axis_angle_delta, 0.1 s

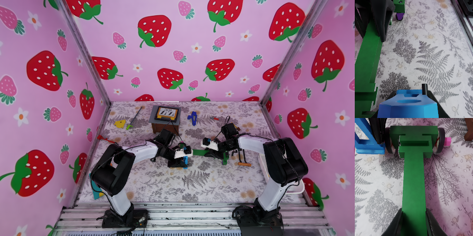R 311 -99 46, 7 71 -70, 100 -10 1, 28. L 248 24 64, -10 -73 -67, -99 9 5, 39. Camera -122 61 885, 64 0 -77, -1 -100 -1

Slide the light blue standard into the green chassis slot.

right position: 0.0 0.0 0.0; rotation: -0.34 0.85 0.40 0.1; gripper: 0.0
left position: 1.4 -0.4 0.9; rotation: -0.51 -0.86 0.00 4.0; gripper: 0.0
